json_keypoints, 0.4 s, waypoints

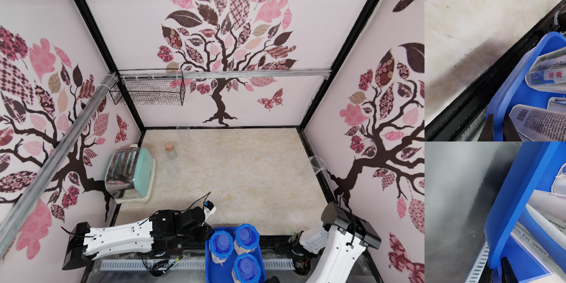R -141 -102 127, 30 33 -90, 80 42 42, 9. L 37 71 111, 2 -65 -76, -55 -65 53, 10. Camera -124 50 910, 63 2 -77, 0 -100 -2
{"right": {"points": [-176.7, -141.4, 234.8, -153.0, -107.8, 121.1, -129.5, -95.4, 133.5]}, "left": {"points": [34.4, 148.1, 202.2, 28.7, 61.0, 118.5, 45.0, 80.3, 102.7]}}

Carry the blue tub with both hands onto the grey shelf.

{"right": {"points": [-260.4, -160.9, 229.1, -217.3, -135.1, 119.7, -202.5, -125.9, 129.5]}, "left": {"points": [-42.3, 123.0, 210.6, -31.5, 31.7, 132.8, -20.2, 44.3, 122.1]}}
